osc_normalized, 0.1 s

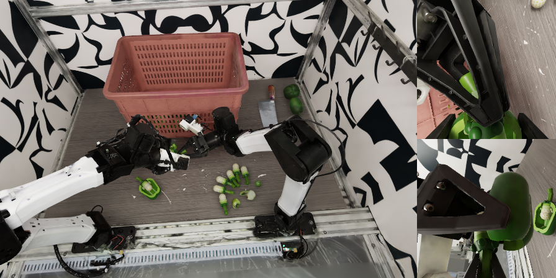R 208 30 187, -35 93 -8, 32 4 -95, 11. L 232 64 178, 54 -47 -70, -67 25 -70, 66. Camera -186 -45 841, 57 -3 -82, -7 -100 -2

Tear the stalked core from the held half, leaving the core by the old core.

[0.000, 0.000, 0.000, 0.000, 0.000, 0.000, 1.00, 0.000, 0.000, 0.000, 0.000, 0.000, 0.000, -0.35]
